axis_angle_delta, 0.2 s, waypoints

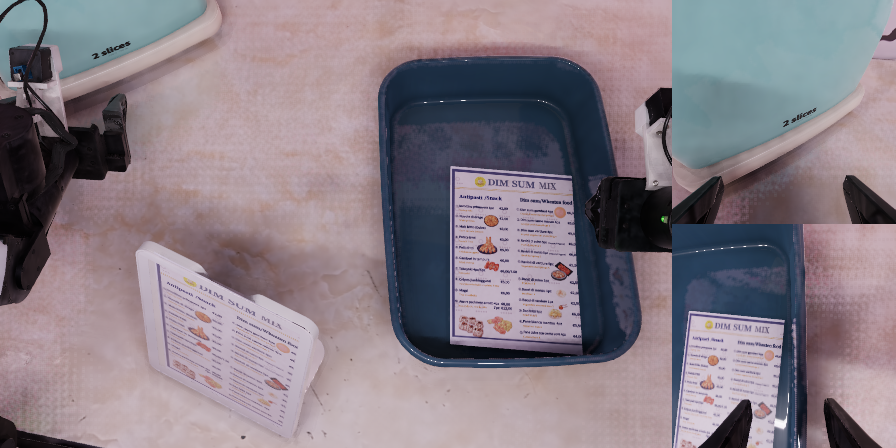R 364 -259 90, 43 22 -87, 21 -97 -14, 49. L 392 328 77, 91 10 -40, 11 -99 0, 85. Camera 8 -28 808, 37 7 -93, 18 -98 0

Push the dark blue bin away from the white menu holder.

right position: 1.0 0.4 -2.7; rotation: -0.01 -0.45 -0.89 1.4; gripper: 4.4
